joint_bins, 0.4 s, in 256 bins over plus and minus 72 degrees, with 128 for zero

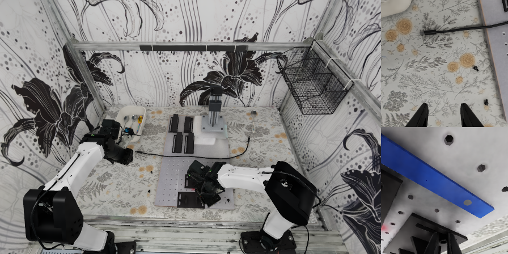R joints 50 93 51 -42 -8 112, 163 -74 31, -3 18 -98, -88 -47 -6, 9. L joints -8 88 70 -54 6 14, 334 249 146, 32 -12 -94, -37 -93 -1, 38. Camera -128 -11 869, 65 -3 -76, -7 -100 -2

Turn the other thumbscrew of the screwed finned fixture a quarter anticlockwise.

129 127 127 129 129 65 11 128 128 128 128 128 128 107
